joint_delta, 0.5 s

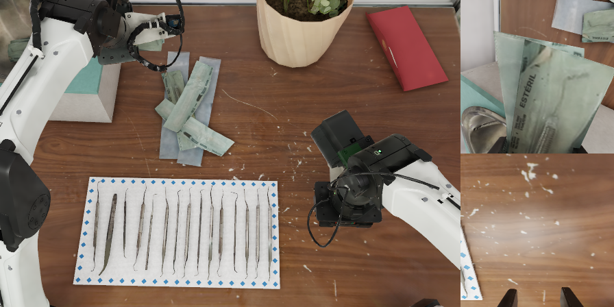R joints 28 81 57 -62 -1 29, 205 -198 88, -1 0 -100, -3 -100 0, 35. L joints -17 122 117 -54 -12 68, 522 185 179, 54 5 -84, -83 -12 -54, 47. Camera -2 -1 850, 40 -1 -92, -1 -100 1

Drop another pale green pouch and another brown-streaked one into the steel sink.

R500500500500500500501 L643551589523723672455
